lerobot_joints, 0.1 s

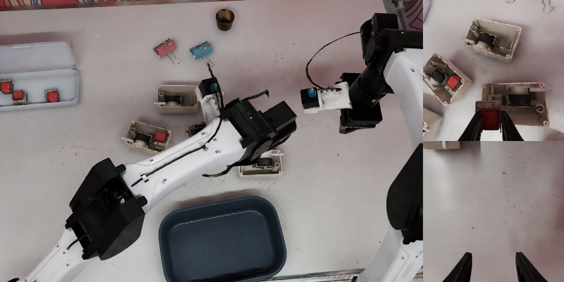R joints -2 116 99 -74 -5 -94, 383 -305 102, -1 9 -100, 100 3 -1, 49. L joints -55 140 126 -79 -38 -73, 349 -14 83, 47 39 -79, 38 -90 -22, 20. Camera 10 -15 878, 38 -2 -93, 1 -100 2
{"right_j1.pos": -2.0, "right_j2.pos": 116.0, "right_j3.pos": 98.7, "right_j4.pos": -73.9, "right_j5.pos": -5.1, "right_j6.pos": -94.4, "right_grip.pos": 53, "left_j1.pos": -55.0, "left_j2.pos": 139.8, "left_j3.pos": 126.0, "left_j4.pos": -79.1, "left_j5.pos": -37.8, "left_j6.pos": -73.3, "left_grip.pos": 22}

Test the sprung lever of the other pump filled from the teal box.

{"right_j1.pos": -2.0, "right_j2.pos": 116.0, "right_j3.pos": 98.7, "right_j4.pos": -73.9, "right_j5.pos": -5.1, "right_j6.pos": -94.4, "right_grip.pos": 54, "left_j1.pos": -54.4, "left_j2.pos": 140.6, "left_j3.pos": 125.5, "left_j4.pos": -77.5, "left_j5.pos": -37.2, "left_j6.pos": -74.3, "left_grip.pos": 14}
